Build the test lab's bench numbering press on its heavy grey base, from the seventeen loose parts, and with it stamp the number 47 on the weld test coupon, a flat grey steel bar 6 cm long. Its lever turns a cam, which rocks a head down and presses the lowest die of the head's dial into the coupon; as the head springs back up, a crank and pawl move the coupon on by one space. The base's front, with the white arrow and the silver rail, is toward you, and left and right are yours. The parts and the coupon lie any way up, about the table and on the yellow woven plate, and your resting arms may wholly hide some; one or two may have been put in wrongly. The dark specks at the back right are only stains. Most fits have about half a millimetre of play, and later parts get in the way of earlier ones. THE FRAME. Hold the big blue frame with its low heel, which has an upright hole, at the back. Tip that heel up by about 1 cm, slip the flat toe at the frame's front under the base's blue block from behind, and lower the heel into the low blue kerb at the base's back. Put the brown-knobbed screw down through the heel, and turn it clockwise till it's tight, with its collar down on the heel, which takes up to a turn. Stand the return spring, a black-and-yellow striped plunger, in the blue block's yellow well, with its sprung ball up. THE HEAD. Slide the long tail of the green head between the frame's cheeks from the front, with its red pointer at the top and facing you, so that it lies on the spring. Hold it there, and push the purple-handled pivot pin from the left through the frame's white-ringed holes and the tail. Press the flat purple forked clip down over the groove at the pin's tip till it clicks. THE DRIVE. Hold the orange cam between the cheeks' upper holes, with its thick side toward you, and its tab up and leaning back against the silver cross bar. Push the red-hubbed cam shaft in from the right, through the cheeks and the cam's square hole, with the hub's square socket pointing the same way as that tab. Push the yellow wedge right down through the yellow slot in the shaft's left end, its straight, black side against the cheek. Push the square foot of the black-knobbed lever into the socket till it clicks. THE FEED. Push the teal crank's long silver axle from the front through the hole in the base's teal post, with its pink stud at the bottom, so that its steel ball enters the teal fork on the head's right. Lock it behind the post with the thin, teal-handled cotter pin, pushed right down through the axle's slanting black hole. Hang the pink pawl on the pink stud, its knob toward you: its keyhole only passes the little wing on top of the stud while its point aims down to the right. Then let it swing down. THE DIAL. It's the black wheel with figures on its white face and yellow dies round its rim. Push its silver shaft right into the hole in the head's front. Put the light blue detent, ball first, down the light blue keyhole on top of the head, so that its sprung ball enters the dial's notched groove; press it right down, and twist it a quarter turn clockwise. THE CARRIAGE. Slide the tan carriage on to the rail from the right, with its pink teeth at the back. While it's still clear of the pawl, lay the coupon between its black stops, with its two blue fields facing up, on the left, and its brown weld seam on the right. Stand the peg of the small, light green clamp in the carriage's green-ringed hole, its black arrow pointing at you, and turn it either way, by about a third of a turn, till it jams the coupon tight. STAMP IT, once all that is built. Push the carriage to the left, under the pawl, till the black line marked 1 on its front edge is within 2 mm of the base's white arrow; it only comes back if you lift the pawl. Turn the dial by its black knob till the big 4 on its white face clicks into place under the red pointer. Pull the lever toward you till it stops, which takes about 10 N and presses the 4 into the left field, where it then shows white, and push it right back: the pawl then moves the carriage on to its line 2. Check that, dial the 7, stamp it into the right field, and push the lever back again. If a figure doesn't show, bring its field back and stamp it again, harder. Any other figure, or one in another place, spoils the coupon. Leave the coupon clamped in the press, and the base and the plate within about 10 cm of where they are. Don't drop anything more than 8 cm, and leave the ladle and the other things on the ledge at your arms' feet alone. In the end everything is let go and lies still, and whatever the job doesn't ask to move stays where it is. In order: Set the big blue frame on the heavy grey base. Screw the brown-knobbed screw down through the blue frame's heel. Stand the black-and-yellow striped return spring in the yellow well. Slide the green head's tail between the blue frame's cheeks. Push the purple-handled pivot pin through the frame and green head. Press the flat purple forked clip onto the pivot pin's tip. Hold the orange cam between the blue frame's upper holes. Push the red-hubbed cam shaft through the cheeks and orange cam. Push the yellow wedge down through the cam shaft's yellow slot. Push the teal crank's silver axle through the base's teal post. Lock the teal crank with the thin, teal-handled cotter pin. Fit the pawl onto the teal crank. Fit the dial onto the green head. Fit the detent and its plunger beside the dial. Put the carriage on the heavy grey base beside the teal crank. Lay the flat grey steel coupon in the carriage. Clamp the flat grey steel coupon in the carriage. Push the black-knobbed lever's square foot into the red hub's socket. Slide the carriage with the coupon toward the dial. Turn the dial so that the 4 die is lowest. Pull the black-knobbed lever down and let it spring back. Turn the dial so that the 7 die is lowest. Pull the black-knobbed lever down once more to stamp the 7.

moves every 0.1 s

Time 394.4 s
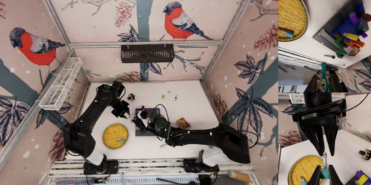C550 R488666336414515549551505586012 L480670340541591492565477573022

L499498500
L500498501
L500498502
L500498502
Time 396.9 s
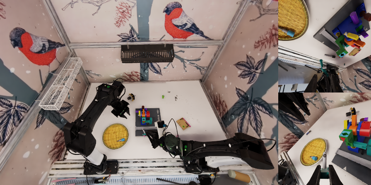C550 R510683322429532563569549553011 L480669340541591490565479573022

R533545509478521497490
R532544512479521497490
R531542519480522497490
R530541526480523497490
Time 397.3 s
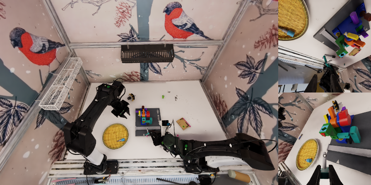C550 R516690326440542568574561528011 L480669340541591490565479573022

R524535519485517495490
R517528518488513495490
R511521517491510496490
R509519519492509496490
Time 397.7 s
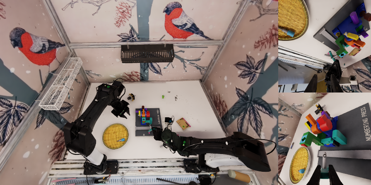C550 R521693333450547573576564510011 L480669340541591490565479573022

R508520515492507496490
R506519508493504496490
R505518506494502495490
R504517505495500494490
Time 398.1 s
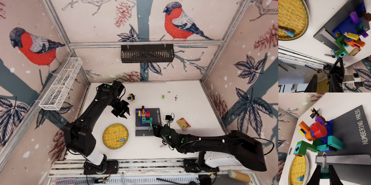C550 R522694337454549574575566504011 L480669340541591490565479573022

R503516506495499494490
R502516506496499494490
R502516506496498494490
R501516505497498493490
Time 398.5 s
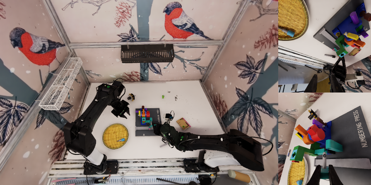C550 R522695340455551573575566501011 L480669340541591490565479573022

R501513502498497494490
R500512500498497494490
R500512499498497494490
R501512499498498494490
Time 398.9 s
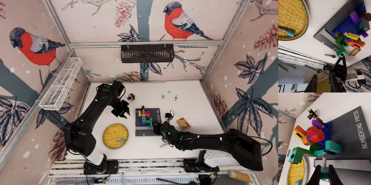C550 R522695341454551573575566501012 L480669340541591490565479573022

R501512499498498494490
R502513499498498494490
R502512499498499495490
R502508498499499496490
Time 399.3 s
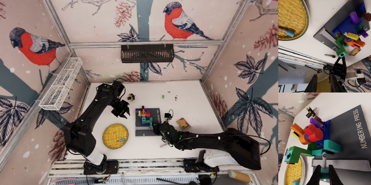C550 R522697341455553572577563502012 L480669340541591490565479573022

R502506498
R502504498
R501503499
R501503499
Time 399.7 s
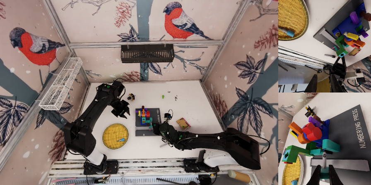C550 R522698341456554572578562502012 L480669340541591490565479573022

R501502499
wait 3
R500501503
R500502505499501500490
R499502506
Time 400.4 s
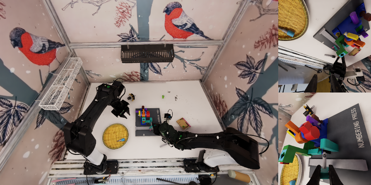C550 R523699341456555571579561501012 L480669340541591490565479573022

R499499505
R498496504
R498496503
R498496503
R498496503
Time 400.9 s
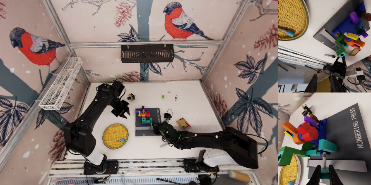C550 R523700341457556571579561500012 L480669340541591490565479573022

R498496502
R498497501
R499498501
R499498501
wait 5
R499498500
hold
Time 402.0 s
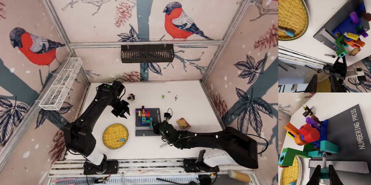C550 R523699342456555571579561501012 L480669340541591490565479573022

hold
hold
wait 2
R500500502500500501507
R500500504
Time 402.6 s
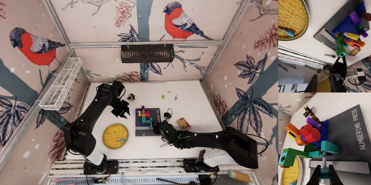C550 R522699342456555571579562501012 L480669340541591490565479573022

R500500506501501501500
R499502508502502500500
R498502509
R499499511
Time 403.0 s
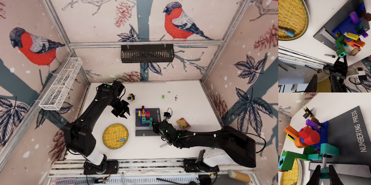C550 R522699344457554572579562500012 L480669340541591490565479573022

R500500500500500500500
R500500500
R501500498
hold
R501500497499499499504
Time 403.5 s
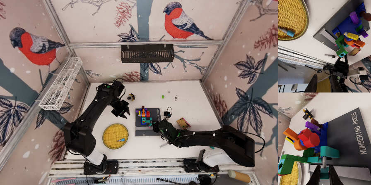C550 R522699345458554573579562500012 L480669340541591490565479573022

R501499495499497499500
R501499497499498499500
R501499499
R501499501
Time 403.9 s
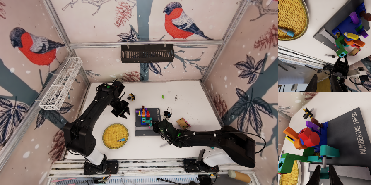C550 R522699345457555572579561501012 L480669340541591490565479573022

R501499503
R501499504
R500499504
R500499503
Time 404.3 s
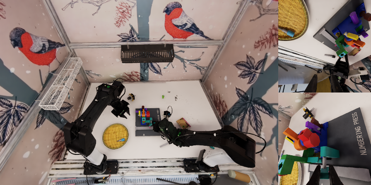C550 R523699345456555571579561501012 L480669340541591490565479573022

R500499503
R500499502
R500499502
R500499502
R500499502
R500499502
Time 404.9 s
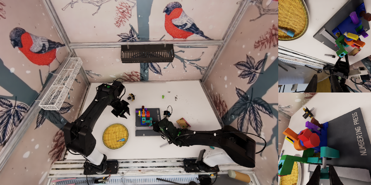C550 R522699345456555571579561501012 L480669340541591490565479573022

hold
hold
hold
R500499503501501500507
R500499505
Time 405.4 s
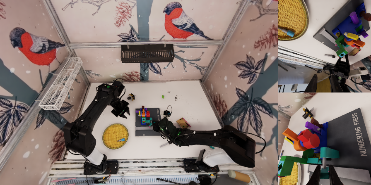C550 R523699346457556571579561501012 L480669340541591490565479573022

R500500508
R500500509
R500500507
R499500506
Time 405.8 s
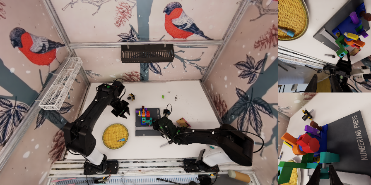C550 R522699348457556571580561500012 L480669340541591490565479573022

R499500507
R499500506
R499499506
R499499507
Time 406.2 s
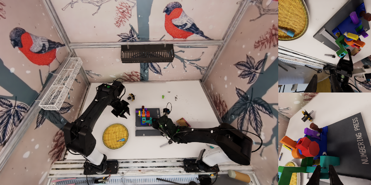C550 R522699350458556572580560500012 L480669340541591490565479573022

R499499506
R499499504
R500500500500500500500
hold
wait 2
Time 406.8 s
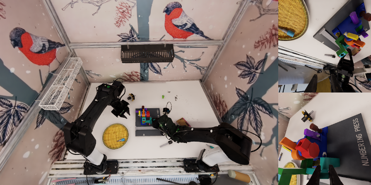C550 R522699351458556571580560500012 L480669340541591490565479573022

R500500500500500500490
hold
hold
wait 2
R500500500500500500526
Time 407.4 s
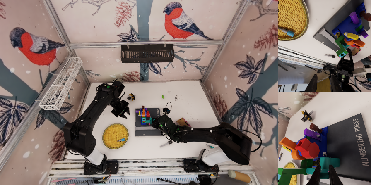C550 R522699351458556571580560500014 L480669340541591490565479573022

R500500500500500500526
R500500500500500500520
R501503499
R502503498
R502503498
R505499493
R508495488
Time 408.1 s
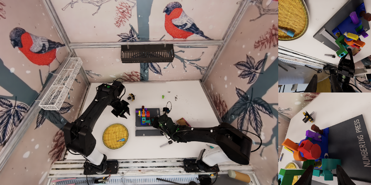C550 R522698351457555572579561501036 L480669340541591490565479573022

R511491483
R515491479
R518493485496496493500
R520495493494492488500
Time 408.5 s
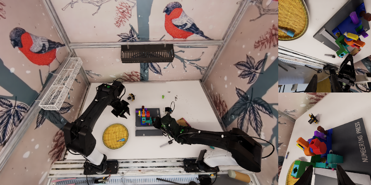C550 R524691348455553572579562503036 L480669340541591490565479573022

R523495495492486483500
R523491495491481481500
R526494488491478481500
R530500481489476480500
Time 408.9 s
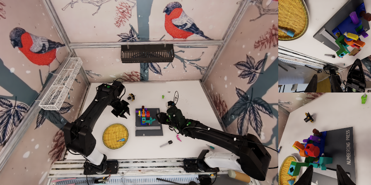C550 R533686352456563564586550510036 L480669340541591490565479573022

R536509473488474479500
R539511470488474479500
R540513467488474480500
R540513464489474482500
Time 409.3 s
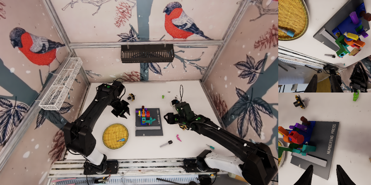C550 R547687349459576551591534523036 L480669340541591490565479573022

R531512467490478486500
R530512466490479488500
R531511466490480488500
R531510468491482490500
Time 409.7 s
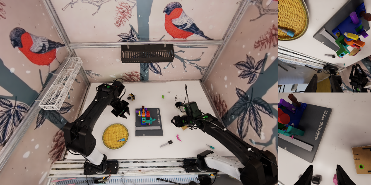C550 R557690344463583541591524534036 L480669340541591490565479573022

R532510467491481490500
R532511465491481490500
R528511467491482491500
R528512465491482492500
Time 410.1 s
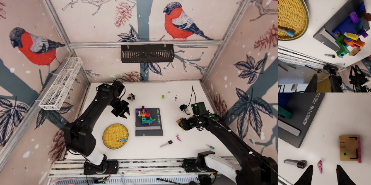C550 R570693339469589533588514545036 L480669340541591490565479573022

R529513464490482492500
R526512465490484494500
R525514463490483494500
R526516461489482494500
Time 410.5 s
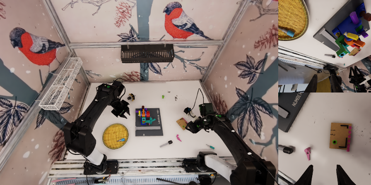C550 R582695334475593527584506554036 L480669340541591490565479573022

R522515463489484495500
R523518460488484495500
R525521458487484494500
R523521459487486495500
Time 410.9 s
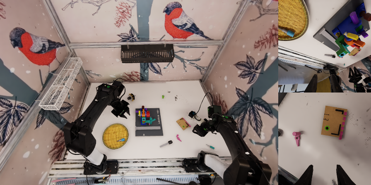C550 R593697330481595523578501562036 L480669340541591490565479573022

R523521459486485494500
R524521459486484494500
R521520460486485495500
R522521459486485495500
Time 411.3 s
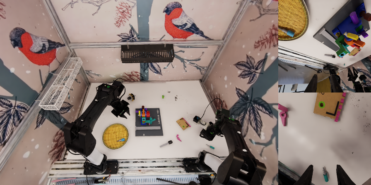C550 R603701325488598518573496568036 L480669340541591490565479573022

R521520461486484495500
R520520462486485496500
R509515469488487499500
R505513472489489500500
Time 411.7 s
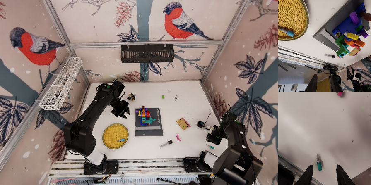C550 R613704319497599512564493577036 L480669340541591490565479573022

R503513473490490501500
R502514473489492501500
R500513474490493502500
R497512476490494503500
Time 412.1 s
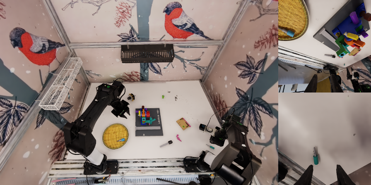C550 R618706317501600509559492581036 L480669340541591490565479573022

R495511477491495503500
R493512478491495504500
R492511478491496505500
R493511478491496505500
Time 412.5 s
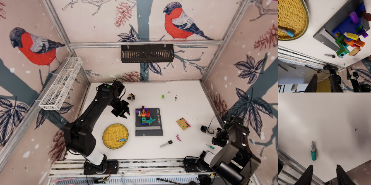C550 R622707315505600508555491583036 L480669340541591490565479573022

R490511479491497505500
R487510480491498506500
R484509481491499507500
R484509482492499507500
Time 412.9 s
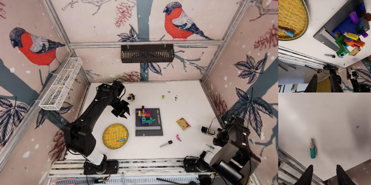C550 R623707315506600507553491584036 L480669340541591490565479573022

R483508482492500507500
R483508482492500507500
R484507483493500507500
R487504487494500506500
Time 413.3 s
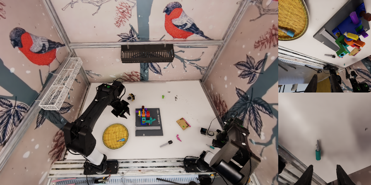C550 R621709312503600504553495585036 L480669340541591490565479573022

R491502491496500504500
R494501495497500503500
R497500497
hold
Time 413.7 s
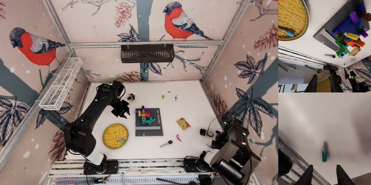C550 R619709310500600500553500585036 L480669340541591490565479573022

hold
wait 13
R502504501
R502508500
R503511500501501499500
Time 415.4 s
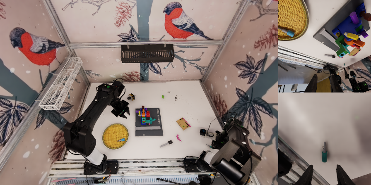C550 R619710310499600500553500585036 L480669340541591490565479573022

R503514499
R503515498
R504515499
R503515500
